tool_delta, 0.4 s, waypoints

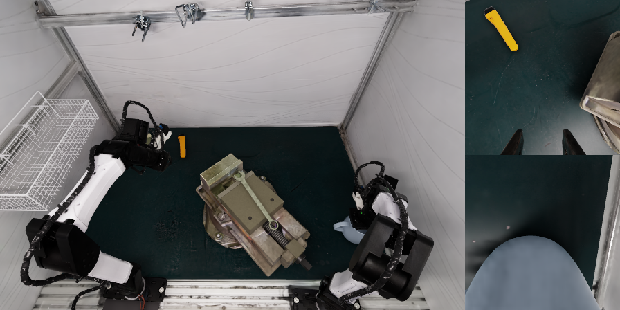R 419 823 329, 13 99 9, 99 -12 -6, 18. L -270 652 514, 23 83 51, 91 0 -41, 36. Camera 870, -3 78 63, 100 4 0

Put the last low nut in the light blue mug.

R500500500500499500515 L500500500500500500501
